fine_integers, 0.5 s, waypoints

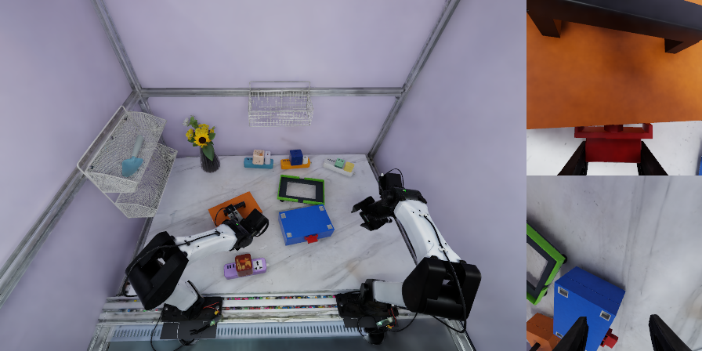R 268 -313 142, 29 18 -94, -81 -48 -34, 55. L 270 130 58, 56 6 -83, 46 -85 25, 40. Camera -128 63 874, 64 -1 -77, -2 -100 0
26848,-31282,14179,-24565,14033,-2418,5484,27036,13013,5830,27926,8100,8867,3990

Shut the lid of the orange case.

26842,-31281,14193,-24571,14032,-2409,5598,26977,12897,5856,24585,8218,8509,3586
